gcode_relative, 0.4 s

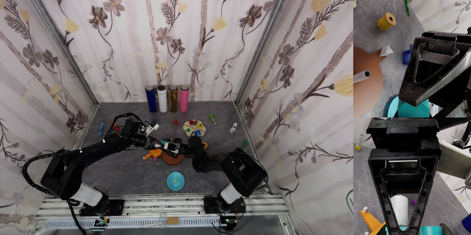R 261 1 172, 33 94 -9, 84 -25 48, 46. L 256 13 169, -5 -93 -37, -55 -28 78, 17. Camera -141 -59 877, 64 -1 -77, -2 -100 0

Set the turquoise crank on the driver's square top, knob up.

T1 G91 G1 X-0.2 Y0.2 Z0.0 A0.1 B0.3 C0.0 S57.3
T2 G91 G1 X-0.5 Y0.1 Z-0.2 A0.0 B0.2 C-0.1 S0.0
